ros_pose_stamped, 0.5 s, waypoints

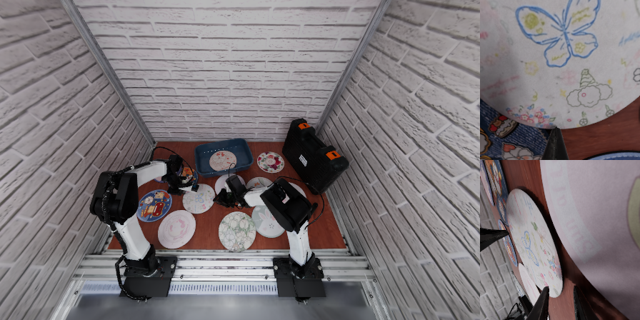R 294 62 21, 11 75 -65, -13 -64 -76, 26. L 339 254 25, -2 -10 -99, -98 18 0, 0. Camera -51 -56 804, 63 -1 -78, 1 -100 1
right_pose: {position: {x: 0.2935, y: 0.0616, z: 0.0208}, orientation: {x: -0.904, y: 0.083, z: -0.023, w: 0.418}}
right_gripper: {position: 0.0258}
left_pose: {position: {x: 0.3391, y: 0.2543, z: 0.0252}, orientation: {x: 0.641, y: -0.766, z: 0.032, w: 0.040}}
left_gripper: {position: 0.0000}

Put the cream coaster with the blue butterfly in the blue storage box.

right_pose: {position: {x: 0.2955, y: 0.0614, z: 0.0081}, orientation: {x: -0.902, y: 0.085, z: -0.031, w: 0.422}}
right_gripper: {position: 0.0262}
left_pose: {position: {x: 0.3308, y: 0.2562, z: 0.0018}, orientation: {x: 0.641, y: -0.766, z: 0.029, w: 0.042}}
